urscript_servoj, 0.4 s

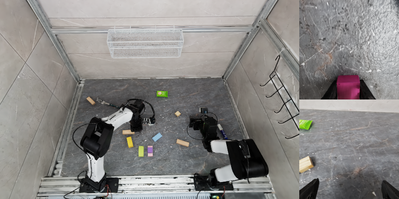R joints 6 87 17 43 3 1, 371 -279 63, 89 3 -46, 5 -100 2, 93. L joints -29 112 74 -47 8 55, 319 101 18, 1 -16 -99, -100 -10 1, 29. Camera -86 39 964, 55 -1 -83, -2 -100 0
servoj([0.1020, 1.5259, 0.3017, 0.7570, 0.0506, 0.0127]) # right
rq_move(0) # right
servoj([-0.5095, 1.9588, 1.2957, -0.8171, 0.1311, 0.9635]) # left
rq_move(175) # left

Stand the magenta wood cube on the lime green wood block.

servoj([-0.5438, 1.8484, 1.3457, -0.9788, 0.1257, 0.9355]) # left
rq_move(234) # left
